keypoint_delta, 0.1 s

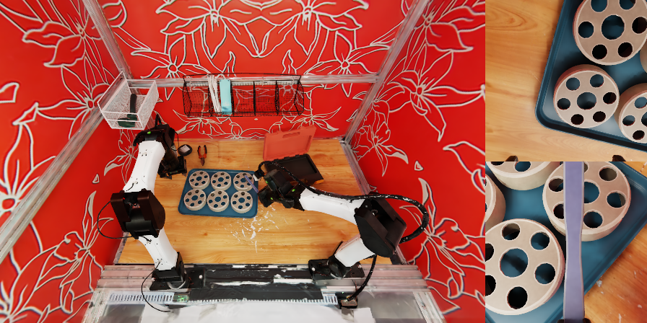R 64 769 445, -44 76 48, 77 5 63, 12. L -292 674 484, 0 99 11, 98 -2 22, 59. Camera 865, -2 77 64, 100 2 0

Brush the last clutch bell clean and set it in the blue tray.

R502512487544504535531503511 L496499499507499502498501498
